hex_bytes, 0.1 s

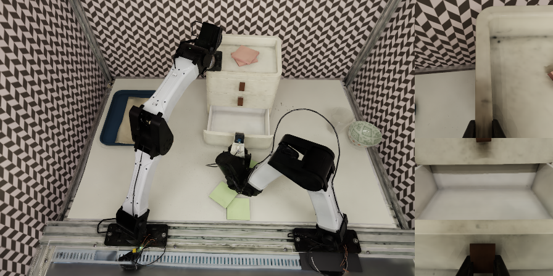R 95 821 532, 11 27 96, 99 2 -12, 20. L -9 603 757, 8 64 76, 99 0 -11, 16. Camera 859, -2 82 57, 100 2 0

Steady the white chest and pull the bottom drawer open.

7FF7FF7FC800800800FFF800800800800800800FF6
